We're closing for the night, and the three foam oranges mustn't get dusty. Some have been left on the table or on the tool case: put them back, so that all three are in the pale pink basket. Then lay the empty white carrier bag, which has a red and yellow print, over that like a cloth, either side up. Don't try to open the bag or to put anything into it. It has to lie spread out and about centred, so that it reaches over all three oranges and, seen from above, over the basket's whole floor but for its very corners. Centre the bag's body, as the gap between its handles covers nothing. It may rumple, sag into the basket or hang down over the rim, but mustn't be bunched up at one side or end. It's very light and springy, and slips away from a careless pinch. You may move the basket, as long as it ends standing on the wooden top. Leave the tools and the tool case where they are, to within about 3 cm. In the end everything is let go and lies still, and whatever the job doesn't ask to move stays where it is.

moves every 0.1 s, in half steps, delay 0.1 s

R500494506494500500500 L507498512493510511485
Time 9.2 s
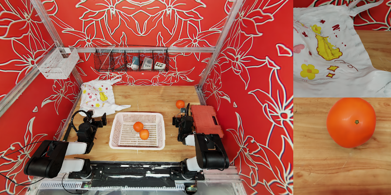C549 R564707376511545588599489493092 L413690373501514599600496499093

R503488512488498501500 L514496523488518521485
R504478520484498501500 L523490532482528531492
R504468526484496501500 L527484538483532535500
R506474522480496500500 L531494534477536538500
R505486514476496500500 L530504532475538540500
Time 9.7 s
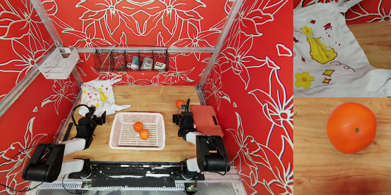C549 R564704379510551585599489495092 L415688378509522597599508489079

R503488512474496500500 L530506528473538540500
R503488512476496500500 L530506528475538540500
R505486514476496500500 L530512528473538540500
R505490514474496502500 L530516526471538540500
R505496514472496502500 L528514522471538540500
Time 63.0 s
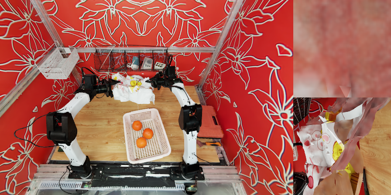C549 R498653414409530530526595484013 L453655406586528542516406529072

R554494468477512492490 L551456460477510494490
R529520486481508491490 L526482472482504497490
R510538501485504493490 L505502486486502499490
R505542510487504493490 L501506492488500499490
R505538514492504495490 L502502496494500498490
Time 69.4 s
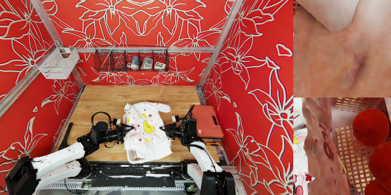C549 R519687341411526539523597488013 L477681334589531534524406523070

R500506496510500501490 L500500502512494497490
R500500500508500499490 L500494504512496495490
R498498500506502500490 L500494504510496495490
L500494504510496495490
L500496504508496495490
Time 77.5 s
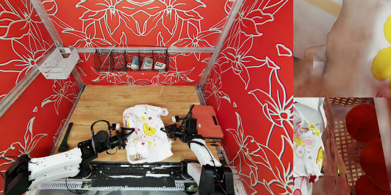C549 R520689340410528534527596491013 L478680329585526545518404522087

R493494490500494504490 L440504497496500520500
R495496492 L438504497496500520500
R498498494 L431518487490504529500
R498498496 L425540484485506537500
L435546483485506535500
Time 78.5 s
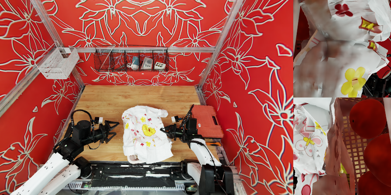C549 R520688339409526532525597491013 L454672335577541549534409524087

L454474530490514507500
L456462533492514503500
L479478508492518501500
L499498484492518501500
L510514471492516501500
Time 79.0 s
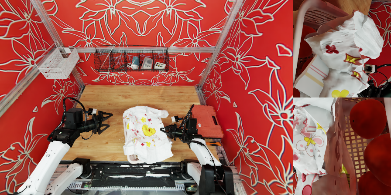C549 R520688339409526532525597491013 L444665345575545549536410526087

L508512473494512498500
L506510479494508498500
L505510484494506498500
L505510488494504500500
L501508492
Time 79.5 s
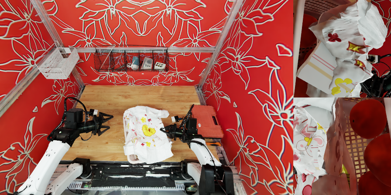C549 R520688339409526532525597491013 L445666342578545544537411526087

L502508496
L500504498
hold
hold
R500502500500502500517
R500500500500502500517
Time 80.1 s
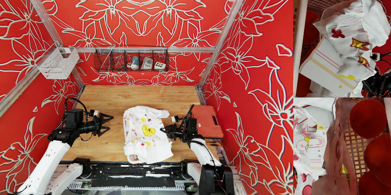C549 R520688339409526532525597491015 L446667342578546543537411527087

R502502500500502500514
R502504500
R500506500
R500506500
R529506508499500488500
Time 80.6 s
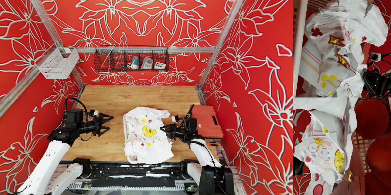C549 R520687340409526533525597492029 L446667342578546543537411527087

R559508516502500474500
R563502515504500472500
R561496509504494472500
R556494500500490474500
R544492501498492480500
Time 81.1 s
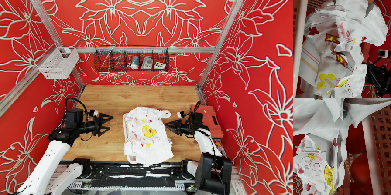C549 R530686346414537537537593494029 L446667342578546543537411527087

R543472511497492488500
R537456517494492496500
R545436537494494500500
R547428543494496502500
R525452516492494503500
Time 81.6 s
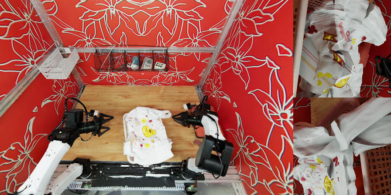C549 R542677356417542537545589498029 L446667342578546543537411527087

R506478494488494505500
R492498477486496507500
R492502479488498507500
R495500484490498505500
R497502486490498505500
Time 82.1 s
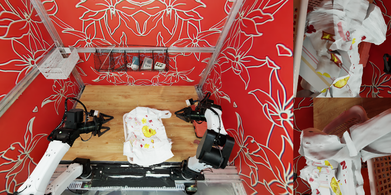C549 R544673358417543535545589499029 L446667342578546543537411527087

R497502490492500505500
R500500494
hold
hold
hold
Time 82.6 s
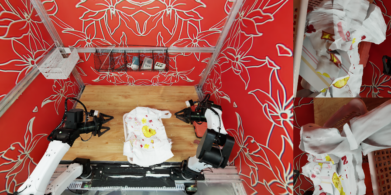C549 R544673356416543533544590495029 L446667342578546543537411527087

hold
hold
hold
hold
hold
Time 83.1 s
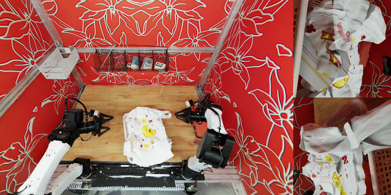C549 R544673356416543533544590495029 L446667342578546543537411527087

hold
hold
hold
hold
hold
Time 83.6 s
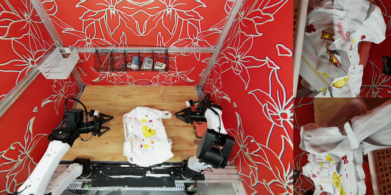C549 R544673356416543533544590495029 L446667342578546543537411527087

hold
hold
hold
hold
hold
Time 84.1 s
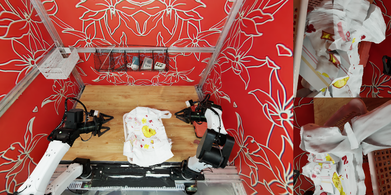C549 R544673356416543533544590496029 L446667342578546543537411527087

done
